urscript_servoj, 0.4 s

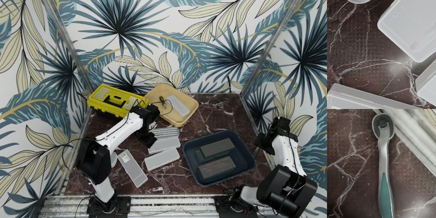R joints -33 75 56 -48 5 10, 245 -476 122, 27 -27 -92, -69 -72 2, 37. L joints -33 99 85 -76 -6 1, 271 154 129, 2 10 -99, -56 -82 -9, 90. Camera -112 54 883, 63 -1 -78, -1 -100 1
servoj([-0.5721, 1.3175, 0.9837, -0.8431, 0.0846, 0.1755]) # right
rq_move(155) # right
servoj([-0.5726, 1.7345, 1.4807, -1.3338, -0.0997, 0.0199]) # left
rq_move(15) # left

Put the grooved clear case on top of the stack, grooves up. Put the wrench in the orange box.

servoj([-0.5828, 1.3387, 0.9612, -0.7796, 0.0658, 0.1522]) # right
rq_move(158) # right
servoj([-0.5801, 1.9499, 1.7242, -1.4060, -0.0924, 0.4299]) # left
rq_move(18) # left
